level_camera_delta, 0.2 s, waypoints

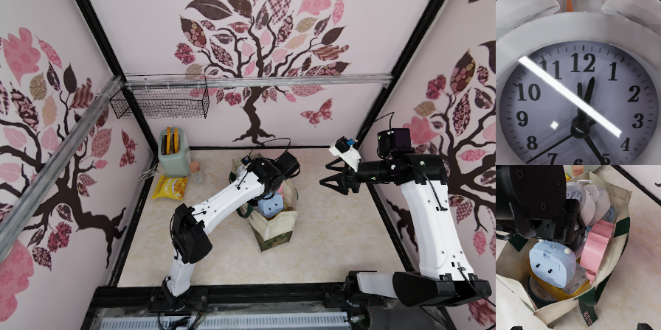R 239 512 388, -73 57 36, 49 7 87, 70. L 51 657 452, -8 84 54, 78 -29 56, 64. Camera 891, 0 77 64, 100 1 0

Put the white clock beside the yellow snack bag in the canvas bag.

R500500500500500500499 L500503500499500500476
